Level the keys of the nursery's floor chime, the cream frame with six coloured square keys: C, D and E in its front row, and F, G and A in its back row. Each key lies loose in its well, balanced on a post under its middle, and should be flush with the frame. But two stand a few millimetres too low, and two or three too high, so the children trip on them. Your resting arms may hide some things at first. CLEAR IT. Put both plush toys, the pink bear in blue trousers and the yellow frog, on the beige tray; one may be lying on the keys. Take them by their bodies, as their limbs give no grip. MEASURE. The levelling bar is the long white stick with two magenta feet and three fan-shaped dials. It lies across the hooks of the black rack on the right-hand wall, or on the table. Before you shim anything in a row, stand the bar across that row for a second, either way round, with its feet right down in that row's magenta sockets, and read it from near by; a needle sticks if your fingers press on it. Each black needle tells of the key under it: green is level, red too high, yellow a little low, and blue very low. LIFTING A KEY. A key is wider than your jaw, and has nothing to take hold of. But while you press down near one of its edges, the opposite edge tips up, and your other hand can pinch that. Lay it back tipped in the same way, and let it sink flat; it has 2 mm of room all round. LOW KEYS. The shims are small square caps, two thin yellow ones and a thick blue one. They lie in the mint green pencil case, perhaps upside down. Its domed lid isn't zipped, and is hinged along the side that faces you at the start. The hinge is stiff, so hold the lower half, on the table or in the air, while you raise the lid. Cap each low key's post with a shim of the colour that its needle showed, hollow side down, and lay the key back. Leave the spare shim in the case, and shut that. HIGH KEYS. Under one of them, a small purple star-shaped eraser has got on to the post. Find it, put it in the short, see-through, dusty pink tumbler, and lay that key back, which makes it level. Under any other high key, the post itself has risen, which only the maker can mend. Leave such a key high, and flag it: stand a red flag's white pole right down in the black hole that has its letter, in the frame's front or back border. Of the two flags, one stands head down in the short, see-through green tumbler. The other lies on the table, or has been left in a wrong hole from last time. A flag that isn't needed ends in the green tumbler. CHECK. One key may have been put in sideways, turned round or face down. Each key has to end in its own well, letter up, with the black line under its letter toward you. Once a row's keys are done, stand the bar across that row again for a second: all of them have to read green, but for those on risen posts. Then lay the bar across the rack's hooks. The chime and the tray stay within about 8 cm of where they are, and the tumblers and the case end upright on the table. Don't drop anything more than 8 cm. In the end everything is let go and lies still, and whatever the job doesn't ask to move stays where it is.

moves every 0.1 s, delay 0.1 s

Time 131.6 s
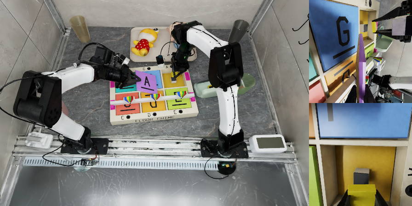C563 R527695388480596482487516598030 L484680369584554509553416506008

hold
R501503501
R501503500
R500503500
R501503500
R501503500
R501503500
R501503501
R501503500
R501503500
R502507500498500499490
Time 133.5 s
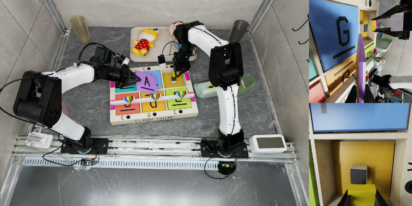C563 R529697389480596480489518598030 L484680369584554509553416506008

R497506497496499501490
R497506497496499501490
R498506497496499501490
R498506497496500500490
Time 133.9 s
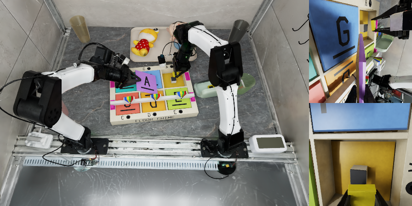C563 R529697389480596478488520597030 L484680369584554509553416506008

R499504497497500500490
R499501498
hold
hold
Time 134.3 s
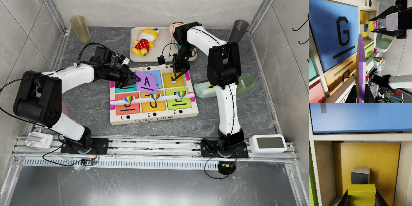C563 R529699388480595476488522597030 L484680369584554509553416506008

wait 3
R500503500499500500490
R501505499
R501508499497500499490
R502510498497500498490
R502509498497500499490
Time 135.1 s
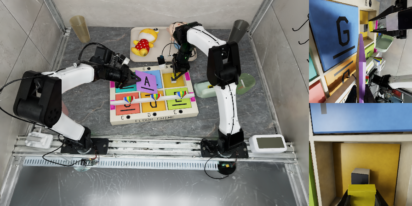C563 R528700389480595474489524596031 L484680369584554509553416506008

R502506498
R502503499
R502502499
R502502499
R502502499
R502502499
R502502499
R501502499
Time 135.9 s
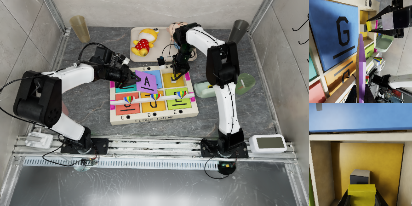C563 R529701388480594473489525596031 L484680369584554509553416506008

R500502499
R500502498
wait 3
R496500496500499499490
R492500495500497500490
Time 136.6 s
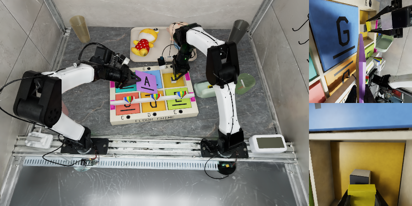C563 R529701388480594473489526596031 L484680369584554509553416506008

R489499493500496500490
R487499492500496500490
R488499493500496500490
R490501493500497499490
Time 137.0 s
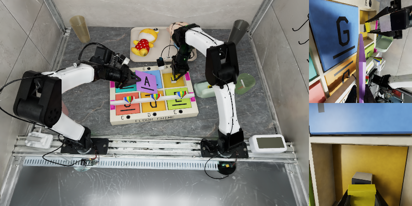C563 R527701387481594472486525596030 L484680369584554509553416506008

R493502495
R494505495502498497490
R495507494503498495490
R495507495507498493490
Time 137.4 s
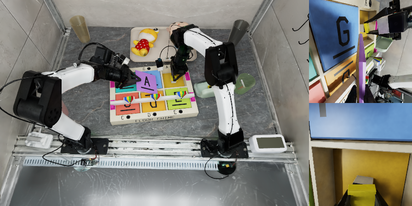C563 R527702387482595473486525596030 L484680369584554509553416506008

R495508495510499491490
R496508496513500488490
R497509496514501487490
R498508497515501486490
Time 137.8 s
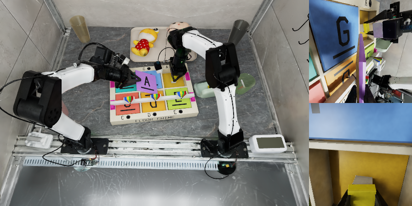C563 R527702387491598485486514598030 L484680369584554509553416506008

R499508498516502486490
R499507498511501490490
R499506498507501493490
R499505498503502496490
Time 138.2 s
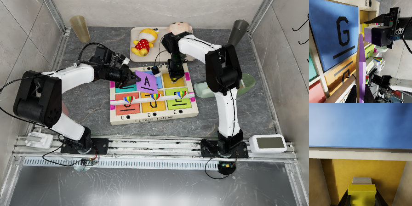C563 R527703387501600497487504599030 L484680369584554509553416506008

R499505497502501498490
R499505497
R499505497
R499505497
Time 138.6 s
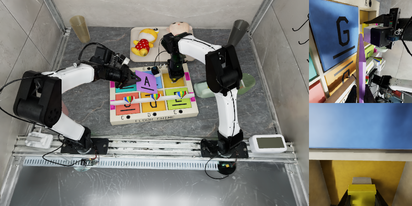C563 R527703387501600497488503599030 L484680369584554509553416506008

R499505497
R499505497
R499505497
R499505497
R499505497
R499505497
R499505497501501497514
R499505498501501497514
R499505497501501498513
R498501502
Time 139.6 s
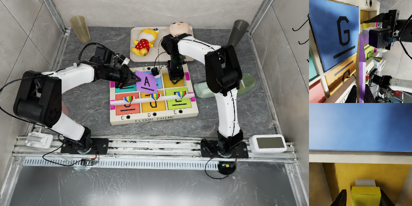C563 R527704386502600496488504599043 L484680369584554509554416506008

R498500503
R499499503 L501498501
R499491504 L501497501
R500484504502500501500 L502497500
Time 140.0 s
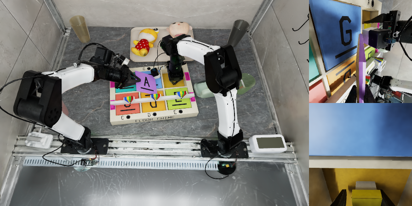C563 R526705386503600497489503599043 L483681369583555509554416507008

R504470510504502502500 L502497500
R509456516506504503500 L501498500
R521447532510509506500 L501499499
R532441544514513509500 L500500498
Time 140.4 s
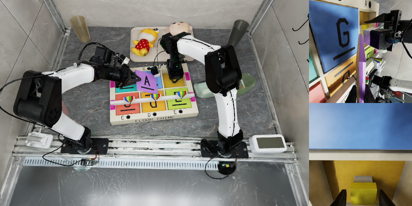C563 R527701387503600499489502599043 L484680370584553510553416505008

R537443546515514509500 L510493503497499499493
R533447542515512509500 L521485509496498498493
R516459526511507507500 L537482519495497495493
R505469513508503506500 L549485525493496494493
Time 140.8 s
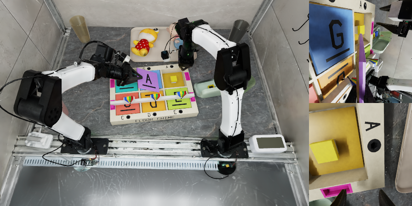C563 R540691401499600510505490599043 L489675372586550509550414506008

R499474507506500505500 L553498530491494494493
R498475505506500505500 L554505533491492494493
R498475505506500505500 L550515533492491494493
R498475506506500505500 L546522532494491494493
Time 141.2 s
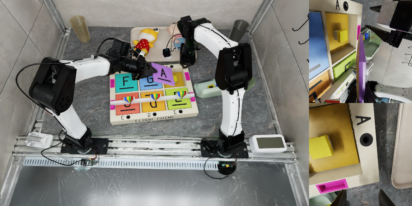C563 R540690401498599510506490599043 L507676379589546506544412515008

R498477505505500504500 L533525525497492496493
R498484504504500503500 L522525519499493498493
R499493502 L512513513502494499493
L507504510503495499493
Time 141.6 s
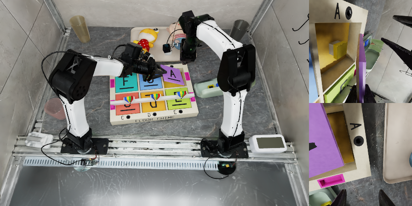C563 R538683402494599516506484599043 L515685383590543507541411522008

R501504499 L504501507503496500493
R501504499 L502503505501497501493
R502504500 L502505503
R501504500 L502506502
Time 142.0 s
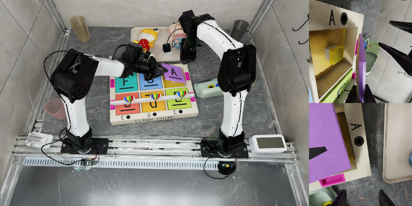C563 R538683402494599516506485599043 L516683385590542509539410521008

R501504500 L501506502
R501503500 L501505502
R501503500 L500504501
R501503500 L500502501
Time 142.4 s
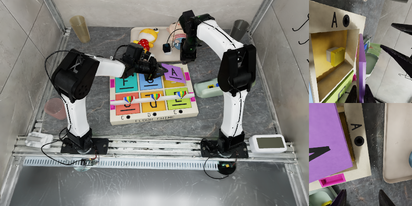C563 R538683402494599516506485599043 L516685385590543511540411522008

R501503500
R501503500
R501503500
R501503500 L501502499501501499493
R501503500 L501505498502501499493
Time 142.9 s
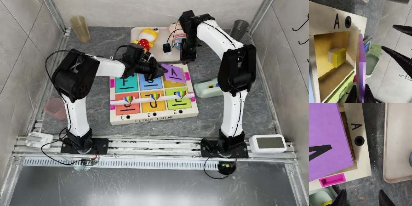C563 R538683402494599516506485599043 L516685385589543511540411521008

R501503500 L501508498
R501503500 L501511497
R500503500 L499513500
R500503500 L497515503
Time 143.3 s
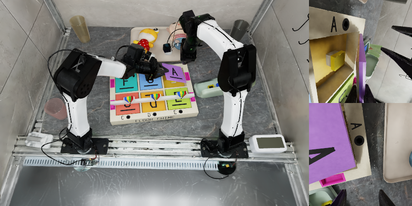C563 R539683402494599516506485599043 L517686386590542512539410519008

R500503500 L497513503
R500503500 L497509504
L499504503503501499493
L500503503506502499493
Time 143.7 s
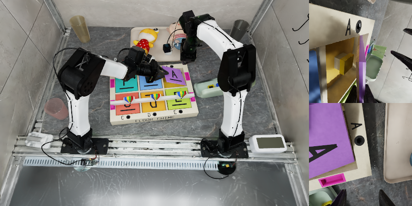C563 R539684402495599515506485599043 L517691386589543511540411521008

L501503502509504500493
L501506500510505500493
L500505499509504501493
L501506499510504501493
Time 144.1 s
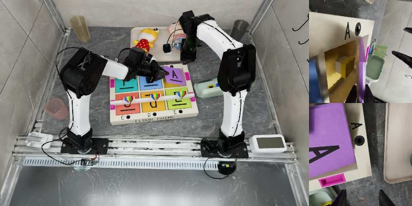C563 R539684402495599515506485599043 L518692387590542511541410515008

L501507498510504501493
L501509497509504501493
L499508497507503501493
L498506497504502501493
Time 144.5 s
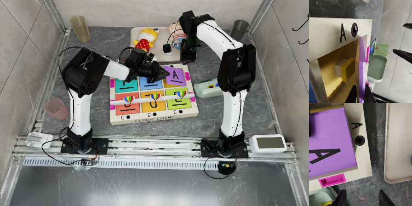C563 R539684402495599515506485599043 L519693387590541511541409506008

L497505497
L497505497
L497505497
L497505497
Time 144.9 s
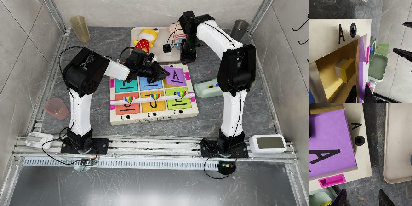C563 R539684402495599515506485599043 L519693387590541511541409504008

L497505497
L497505497
L498503499
hold
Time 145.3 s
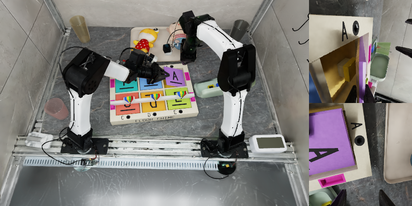C563 R539684402495599515506485599043 L518694386590542511542409503008

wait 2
L499500500500499500514
L499500500500499500510
L499500500500499500508
hold
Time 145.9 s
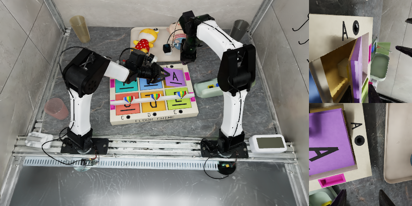C563 R539684402495599515506485599043 L518694386590541511541409502018

hold
hold
L493501499
L487502499
L481501496
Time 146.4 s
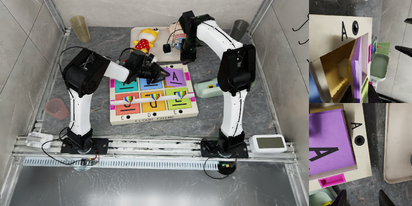C563 R539684402495599515506485599043 L518694386591540512540409501018

L475500495
L471491494
L471481494
L481480493
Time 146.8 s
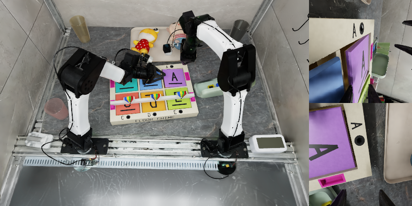C563 R539684402495599515506485599043 L510694386590542514542409504018

L492481493500503499500
L498489493500504499500
L499494493499503499500
L500494493
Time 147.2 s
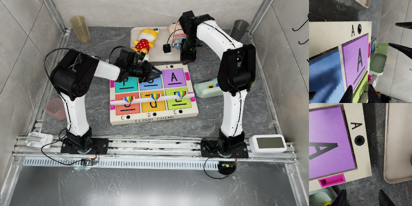C563 R539684402495599515506485599043 L508691386590542514542409504018

L500493494
L500492496
L500492498
L500494499
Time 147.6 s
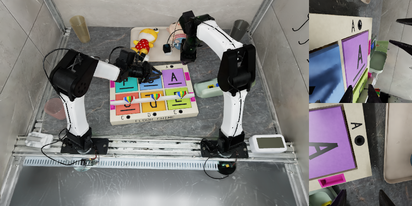C563 R539684402495599515506485599043 L508690385590542512541409504018

L500498500
hold
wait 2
R500500500500500500491 L499492490506503506500
R500499500500500500491 L499484479512507511500
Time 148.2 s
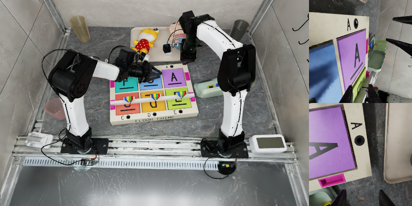C563 R539684402495599515506485599040 L508689384590542511542409502018

R500499500500500500494 L498476467519512518500
L499476457524515524500
L498486453524518528500
L496494455524519531500
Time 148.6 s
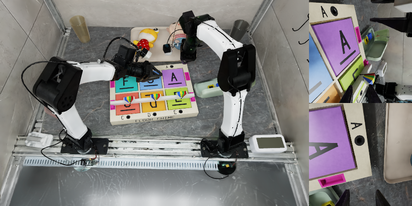C563 R539684402495599515506485599034 L508678374586550510551417479018

L493498460524519531500
L491499461525520531500
L489499462526521531500
L489498465526522530500
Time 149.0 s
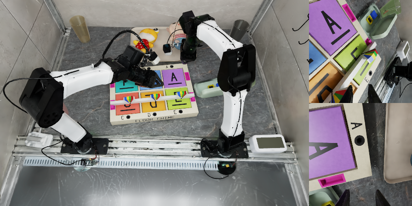C563 R539684402495599515506485599034 L508674359573568508561440448018

R495493487498498501500 L489498468526523529500
R490486475497497503500 L489498470526523528500
R484480458496495505500 L489499471527524528500
R477473443495493507500 L489498472527524527500
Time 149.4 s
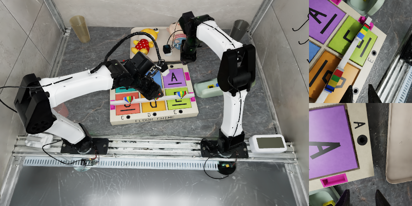C563 R538685398495599511505489599034 L506673344555583510552476418018

R471469434496492510500 L489500474527524526500
R470470433496493512500 L488501476527524525500
R472481433495494512500 L489502482524521522500
R473489434494495511500 L490501487522517519500
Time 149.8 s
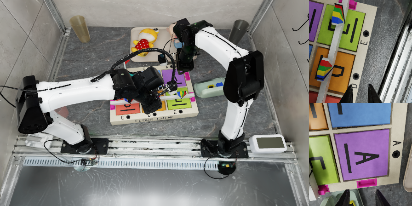C563 R530680381489599506496493600034 L505674333541590516531503405018

R472499436494495511500 L493497498516510512500
R471503439495495512500 L496496504511504508500
R474509457497497511500 L498495508507500504500
R477512473499499510500 L501494507505499502500
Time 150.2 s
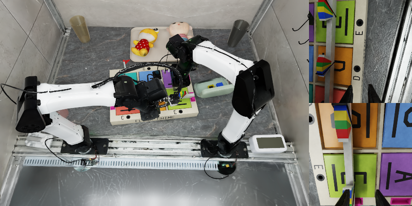C563 R523684357483598495488503599034 L502674330533591523517519403018

R482506490501501509500 L502495505504499501500
R487499497502501508500 L502495505503499501500
R489491500503501508500 L502497504
R491490499503501506500 L501500502
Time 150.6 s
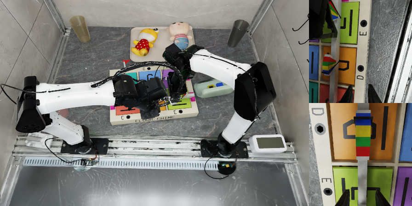C563 R520688356480598495488503599034 L503672332534590526518521404018

R493491497502500505500 L500503500
R494490497501500505500 L500504499
R496491497501500504500 L501503499
R497494498501500503500
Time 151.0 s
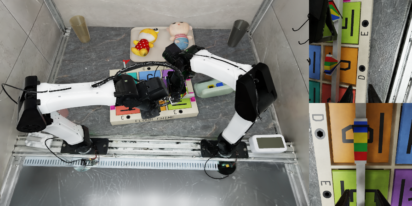C563 R518686355477597496489501599034 L503673332532591527517522404018

R499498498
R499500499
hold
hold
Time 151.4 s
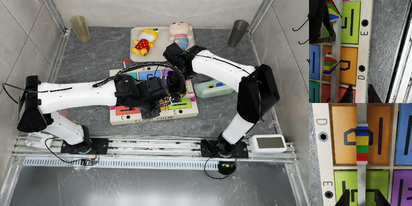C563 R518685355475597497489500599034 L503673332532591527517522404018

hold
R497510500
R494520500
R493527500
R493529501
R493529503
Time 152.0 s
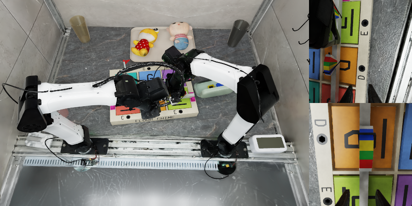C563 R516690354475597497488500599034 L503673332532591527517522404018

R493530503
R495522503
R497515503
R498509503
